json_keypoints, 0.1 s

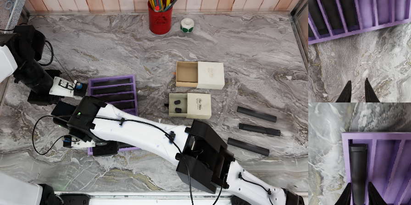R 181 150 32, 0 0 -100, 99 11 0, 28. L 303 305 97, -1 -7 -100, -100 9 1, 22. Camera 29 8 693, 40 1 -92, 0 -100 -1
{"right": {"points": [181.6, 150.1, 152.0, 157.3, 146.9, 32.1, 204.7, 152.1, 31.9]}, "left": {"points": [305.0, 312.8, 216.5, 282.3, 306.6, 97.0, 324.2, 302.7, 96.7]}}

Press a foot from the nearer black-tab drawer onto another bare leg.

{"right": {"points": [182.3, 140.7, 186.0, 159.1, 140.7, 65.9, 206.2, 144.4, 66.1]}, "left": {"points": [304.8, 306.5, 216.3, 282.6, 300.4, 96.8, 323.6, 296.3, 96.4]}}
